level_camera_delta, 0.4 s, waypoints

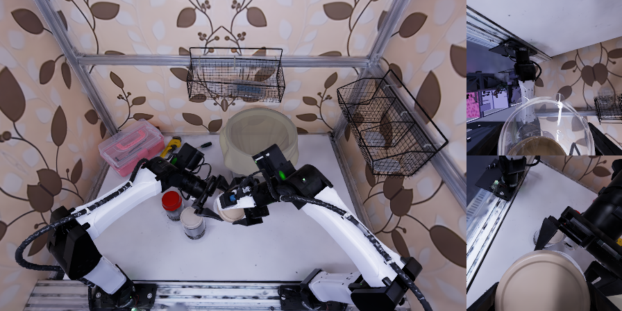R -2 597 306, -71 70 4, -25 -31 92, 80. L -23 651 338, 81 51 -29, 42 -16 89, 80. Camera 895, 0 77 64, 100 0 0

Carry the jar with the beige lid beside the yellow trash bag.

R499502501500501500483 L497504485487503502478
